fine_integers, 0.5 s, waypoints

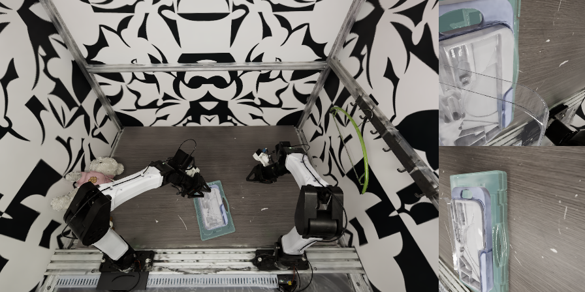R 292 -206 139, 7 66 -75, 20 -75 -64, 39. L 239 1 124, -8 -67 -74, 22 -73 64, 35. Camera -117 -59 889, 62 0 -78, -1 -100 0
29180,-20639,13934,-24163,-2103,-1690,3943,23921,101,12383,23995,2354,-1994,3516

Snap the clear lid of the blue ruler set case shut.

29180,-20639,13933,-24167,-2103,-1688,3946,25115,-665,11729,24458,2868,-1634,3560
